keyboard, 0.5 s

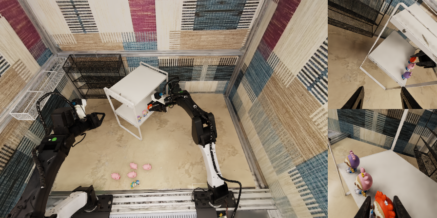R -90 701 581, -95 25 -16, -21 -21 95, 33. L -326 598 438, 30 48 82, 88 -47 -5, 52. Camera 898, -1 78 63, 100 1 0

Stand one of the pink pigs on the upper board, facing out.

R> r3 z14
